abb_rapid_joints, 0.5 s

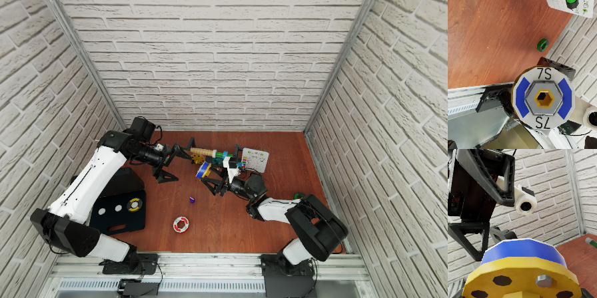R joints 37 87 28 72 -32 23, 267 4 264, 35 92 19, 91 -29 -28, 76. L joints -17 87 93 -74 45 -57, 264 97 303, 4 -76 -65, 50 -55 67, 92. Camera -112 -58 881, 63 0 -78, 1 -100 0
T_ROB_R: MoveAbsJ [36.9,86.9,28.5,71.7,-32.2,23.3], vmax, fine, tool0;
T_ROB_R: g_MoveTo 75.9;
T_ROB_L: MoveAbsJ [-16.7,86.6,92.8,-74.4,45.2,-57.1], vmax, fine, tool0;
T_ROB_L: g_MoveTo 92.4;

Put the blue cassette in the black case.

T_ROB_R: g_MoveTo 68.8;
T_ROB_L: MoveAbsJ [-18.0,88.2,94.3,-69.8,48.3,-60.2], vmax, fine, tool0;
T_ROB_L: g_MoveTo 93.0;
